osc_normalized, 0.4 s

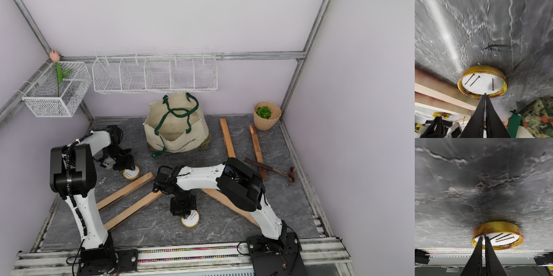R 136 28 22, -26 -1 -97, 1 -100 1, 7. L 378 274 37, -4 -26 -97, 100 -7 -2, 0. Camera -135 -24 855, 63 -7 -77, -10 -99 2

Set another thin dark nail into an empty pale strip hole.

[0.003, 0.002, 0.004, -0.007, 0.014, -0.001, 1.00, 0.000, 0.000, 0.000, 0.000, 0.000, 0.000, 1.00]
